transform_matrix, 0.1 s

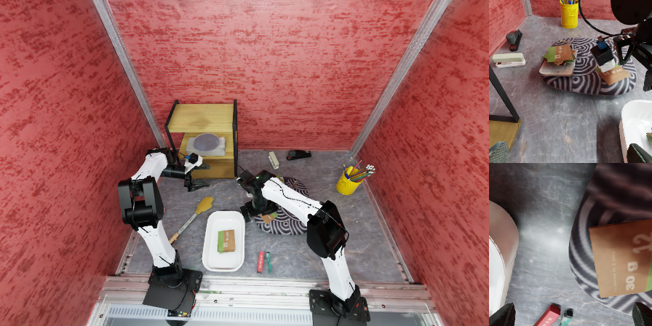R 259 12 97, -5 -1 -100, 50 -87 -2, 86. L 362 249 205, 22 -91 -36, -97 -23 -1, 87. Camera -118 13 883, 64 10 -76, 14 -99 -1
right matrix: 0.865 0.500 -0.048 0.259 0.500 -0.866 -0.009 0.012 -0.046 -0.016 -0.999 0.097; gripper: 0.086
left matrix: 0.075 -0.973 0.217 0.362 -0.353 -0.230 -0.907 0.249 0.933 -0.009 -0.360 0.205; gripper: 0.087

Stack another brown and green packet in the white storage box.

right matrix: 0.799 0.601 -0.006 0.278 0.601 -0.799 0.010 -0.011 0.002 -0.011 -1.000 0.113; gripper: 0.087
left matrix: 0.073 -0.973 0.218 0.362 -0.352 -0.230 -0.908 0.249 0.933 -0.010 -0.359 0.205
